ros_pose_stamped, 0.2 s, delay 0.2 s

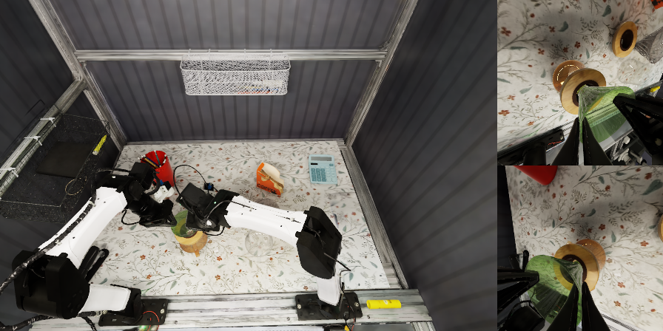R 231 107 152, 27 39 -88, 1 -91 -41, 6. L 231 189 159, 0 -43 -90, -4 -90 43, 5. Camera -127 -57 884, 63 -1 -77, -3 -100 -1
right_pose: {position: {x: 0.2314, y: 0.1065, z: 0.1517}, orientation: {x: -0.969, y: 0.023, z: -0.136, w: 0.206}}
right_gripper: {position: 0.0059}
left_pose: {position: {x: 0.2306, y: 0.1890, z: 0.1589}, orientation: {x: 0.976, y: -0.018, z: 0.003, w: 0.219}}
left_gripper: {position: 0.0050}

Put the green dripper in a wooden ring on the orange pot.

right_pose: {position: {x: 0.2343, y: 0.1075, z: 0.1406}, orientation: {x: -0.967, y: 0.029, z: -0.142, w: 0.210}}
right_gripper: {position: 0.0000}
left_pose: {position: {x: 0.2317, y: 0.1893, z: 0.1450}, orientation: {x: 0.976, y: -0.003, z: -0.002, w: 0.218}}
left_gripper: {position: 0.0000}
